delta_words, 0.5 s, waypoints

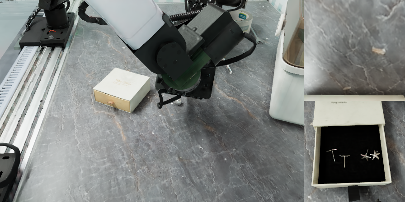R 73 340 470, 17 65 74, 97 2 -24, 27. L 108 365 623, -2 100 1, 97 2 -23, 79. Camera 388, 0 64 77, 100 1 0

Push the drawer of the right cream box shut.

R left 3 down 19 near 6 tipaway 1 tipright 1 open 1 L right 0 tipaway 0 close 2
